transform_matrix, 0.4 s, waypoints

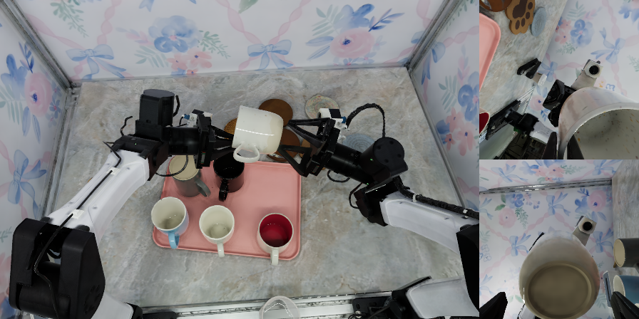R 341 -66 257, 44 89 10, -3 12 -99, 93. L 353 43 230, 7 -96 -28, 43 -23 88, 7. Camera -1 58 834, 46 -3 -89, -7 -100 0
right matrix: 0.896 -0.027 0.443 0.341 -0.437 0.121 0.891 -0.066 -0.078 -0.992 0.097 0.257; gripper: 0.093
left matrix: 0.902 0.426 0.069 0.353 0.180 -0.225 -0.958 0.043 -0.392 0.876 -0.280 0.230; gripper: 0.007

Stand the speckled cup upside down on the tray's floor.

right matrix: 0.896 -0.030 0.443 0.354 -0.436 0.122 0.891 -0.024 -0.081 -0.992 0.096 0.260
left gripper: 0.000
